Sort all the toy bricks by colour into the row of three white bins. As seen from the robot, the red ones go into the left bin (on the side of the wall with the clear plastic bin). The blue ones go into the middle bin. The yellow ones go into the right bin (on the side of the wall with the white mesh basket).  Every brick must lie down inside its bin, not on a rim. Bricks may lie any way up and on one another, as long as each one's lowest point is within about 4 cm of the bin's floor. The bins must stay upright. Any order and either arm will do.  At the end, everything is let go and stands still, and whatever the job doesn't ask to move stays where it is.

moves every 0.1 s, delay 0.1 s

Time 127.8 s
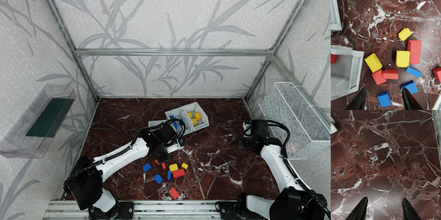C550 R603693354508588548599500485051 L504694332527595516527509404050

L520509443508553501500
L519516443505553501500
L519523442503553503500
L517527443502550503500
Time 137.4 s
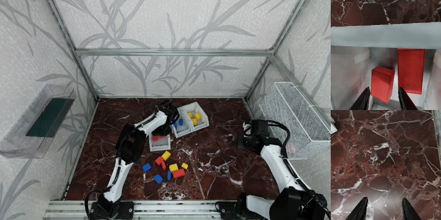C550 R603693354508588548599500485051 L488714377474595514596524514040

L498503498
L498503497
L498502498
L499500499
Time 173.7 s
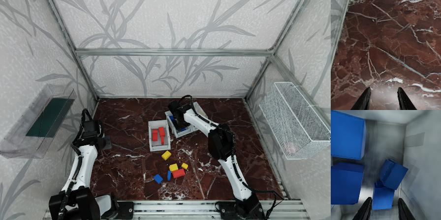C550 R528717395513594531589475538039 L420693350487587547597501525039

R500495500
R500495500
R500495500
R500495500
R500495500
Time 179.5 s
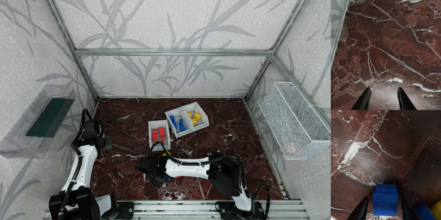C550 R492722313490599511569499573049 L420693350487587547597501525039

R499499502
R499499502
R500499502
R500499502
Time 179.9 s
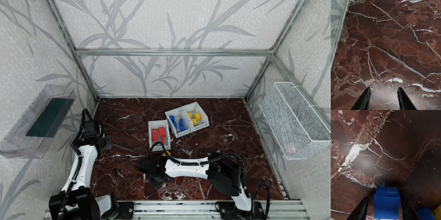C550 R491723313490599511569499573049 L420693350487587547597501525039

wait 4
R500499501500500500460
R500499500500500500460
R500499500500500500469
R500499500500500500470
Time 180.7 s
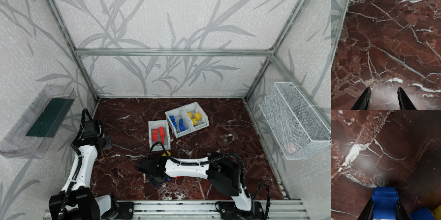C550 R491723313490599511569499573031 L420693350487587547597500525039

R500499500500500500470
R500499500500500500470
R500481504502501503490
R501463508504501507490
R509447526507504509490
R517433543510506511490
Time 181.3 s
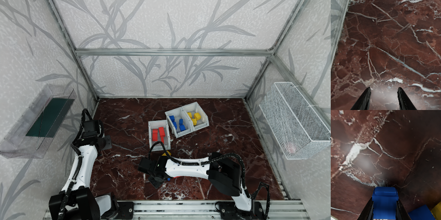C550 R491718314487598512569500572031 L420693350487587547597500525039

R528437561513509509490
R535448568515510506490
R537460569515510502490
R537466569515510501490
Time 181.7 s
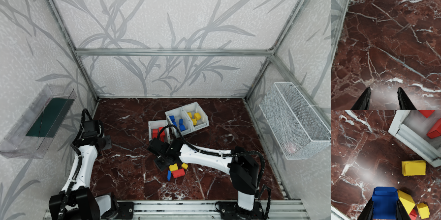C550 R498703333480595523577501564031 L420693350487587547597500525039

R537474571515510499490
R535477574515510498490
R532475577516510499490
R530475579517510499490
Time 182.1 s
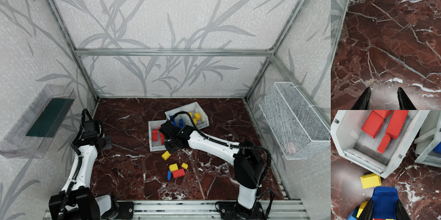C550 R512697357486592537585492552031 L420693350487587547597500525039

R530482579516510498490
R531487579515510497490
R528494576513509496490
R527497573512509496490
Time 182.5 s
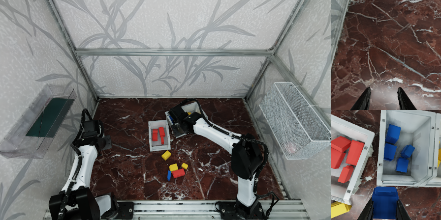C550 R521694378492588547590486542031 L420693350487587547597500525039

R518505553508506496490
R511510535505503496490
R504506518504501497490
R499499511504500498490
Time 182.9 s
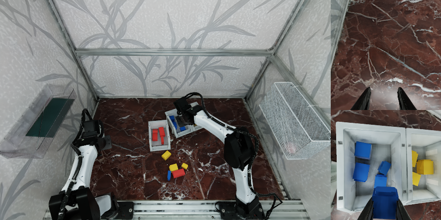C550 R528699393500587550592480535031 L420693350487587547597500525039

R498492509505501500490
R498490509506501500490
R498492508505501500490
R499493507505501500490
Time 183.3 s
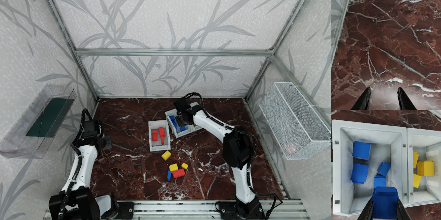C550 R528699394500587550591479535031 L420693350487587547597500525039

R498494507504501501490
R498495505503500501490
R498496503
R498497502
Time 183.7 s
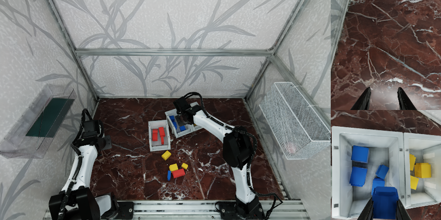C550 R528698396501585553592478534031 L420693350487587547597500525039

R499498501
hold
hold
hold
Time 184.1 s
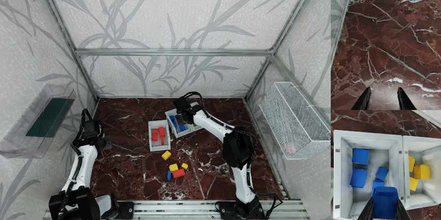C550 R528697396500585553592478534031 L420693350487587547597500525039

hold
R501512498498500498490
R501524498496500497490
R501539498493500495490
R501552497491500494490
R501548497492500494490
R501536498495500496490
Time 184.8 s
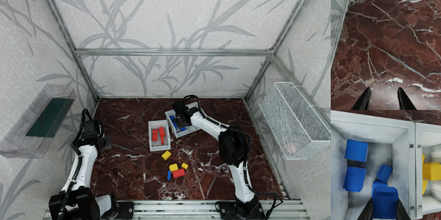C550 R528708396504588548591477535031 L420693350487587547597500525039

R500517499498500498514
R500506500499500499509
R500504498499500499507
R501504498
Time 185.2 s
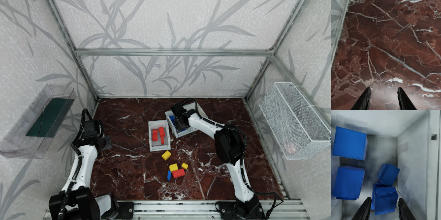C550 R528713396505589546590476536040 L420693350487587547597500525039

R501505497
R501506497
R501505497
R501505497
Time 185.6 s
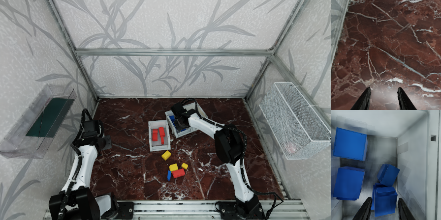C550 R528714396506589546590476536039 L420693350487587547597500525039

R501503497
R501502498
R501502498
R502502498
R501502498
R501502498
R501501498
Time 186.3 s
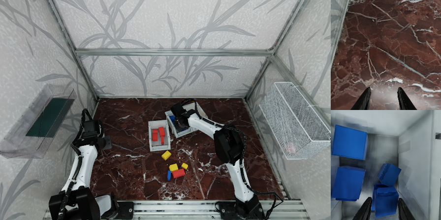C550 R528714396506589546590475536039 L420693350487587547597500525039

R501501499
hold
hold
hold
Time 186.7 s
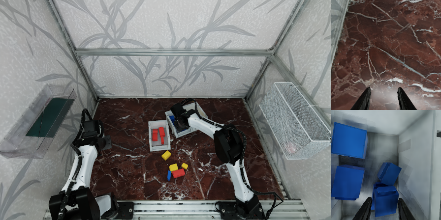C550 R528715395506589545590475536039 L420693350487587547597500525039

R500481499503499502500
R499461498505497503500
R499446485504486501500
R500431473502476498500
R498434460499463495500
R496447452495454492500
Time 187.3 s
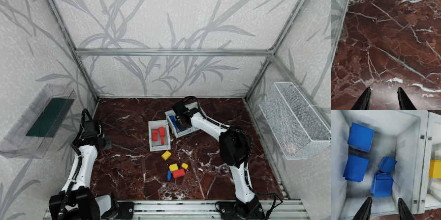C550 R529701391501588547582472550039 L420693350487587547597500525039

R497471444491447489500
R498487440489443487500
R498495439489441488512
R497495439490440491512
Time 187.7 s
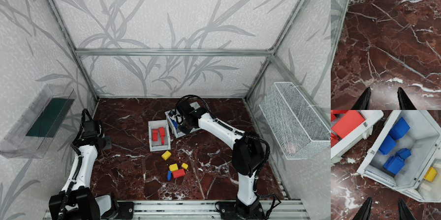C550 R529695377493592538549470582042 L420693350487587547597500525039

R496495440491439494507
R496496440491438496500
R496500440491438499500
R496503439491438501500
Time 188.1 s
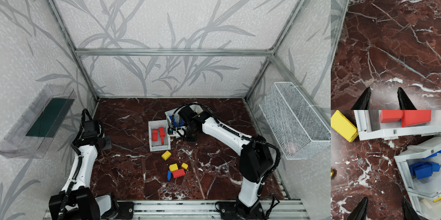C550 R529697361485597521494478597050 L420693350487587547597500525039

R496507438491438504500
R496508439491438506500
R496515441488442508500
R497522443486445508500
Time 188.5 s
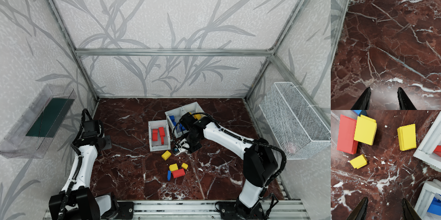C550 R528702344480598498436488576050 L420693350487587547597500525039

R497523455486460507500
R498525466487472504500
R499517477489484503500
R501508482492491503500
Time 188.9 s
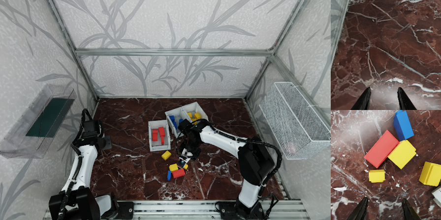C550 R528709336480597484416491553050 L420693350487587547597500525039

R500501485494495503500
R501499486494498503500
R500499487494499503500
R500499488494499502500
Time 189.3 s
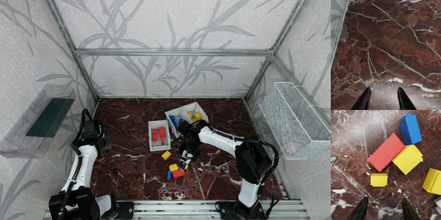C550 R528711335480596481413492549050 L420693350487587547597500525039

R501498490495499502500
R501497493497500501500
R502498494
R502498497
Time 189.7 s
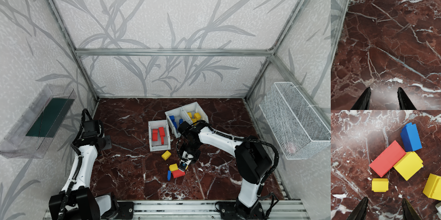C550 R527711332478595477413492548050 L420693350487587547597500525039

R502497499
R501497500
R501497501
R500498501
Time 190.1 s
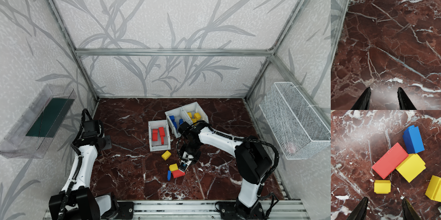C550 R528711331479595476413493548050 L420693350487587547597500525039

hold
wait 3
R500508498498500498500
R501516496497500497500
R501527496495500496500
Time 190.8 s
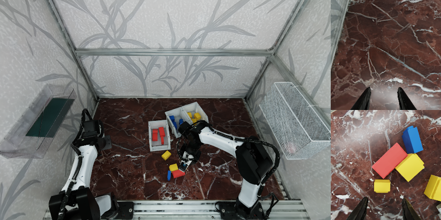C550 R528710331479595476413492548050 L420693350487587547597500525039

R500537496494500494500
R498537499494500495500
R497532500496500496500
R497520502
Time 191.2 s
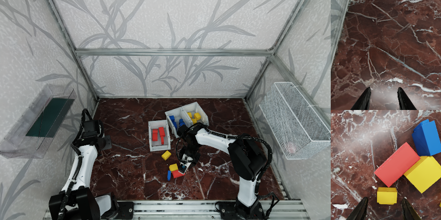C550 R529718330483594471413499549050 L420693350487587547597500525039

R497513502
R498511501
R498510500
R499510500
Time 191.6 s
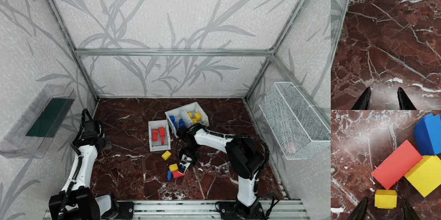C550 R528720330483594471413500549050 L420693350487587547597500525039

R499509500
R499505500
R499502501
hold
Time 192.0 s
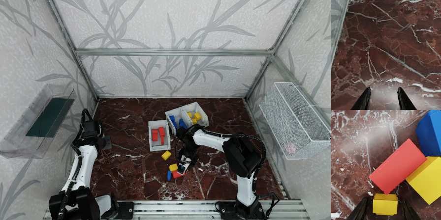C550 R528722330484594470413501549050 L420693350487587547597500525039

hold
hold
R501500501500500500460
R500500501500500500460
R500500501500500500468
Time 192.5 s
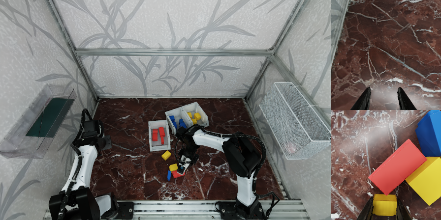C550 R528722330484594470413501549032 L420693350487587547597500525039

R500500501500500500470
R500500501500500500470
R500500501500500500470
R501485507504503501490
R501470514507506502490
R505457531512517501490
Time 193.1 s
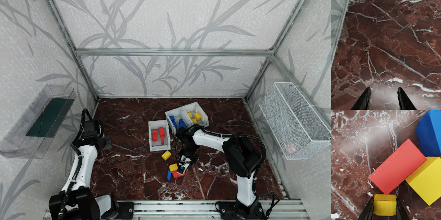C550 R528722331484594470413501550031 L420693350487587547597500525039

R508446546516526499490
R513451558516535497490
R518463561514540494490
R520470560512543495490
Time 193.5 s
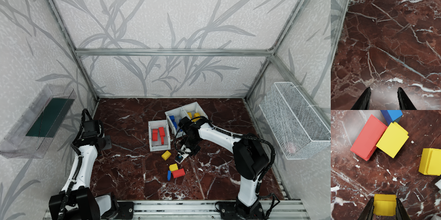C550 R529709347479597491430492571031 L420693350487587547597500525039

R520470561512544496490
R518471565513545499490
R517472567513546500490
R517475568513547503490
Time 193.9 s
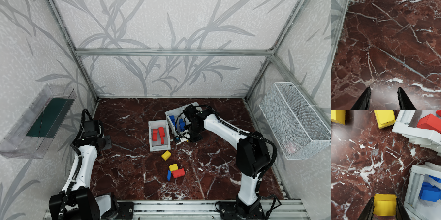C550 R533701363482598509460485591031 L420693350487587547597500525038

R517475569514547505490
R517475571515547508490
R516474574517547510490
R515475577518547512490
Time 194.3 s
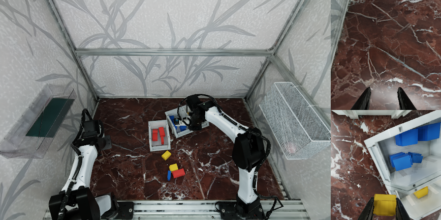C550 R538696383488596526503474597031 L420693350487587547597500525038

R515476578519547514490
R515478579520547516490
R516480579520546518490
R516488576519543518490
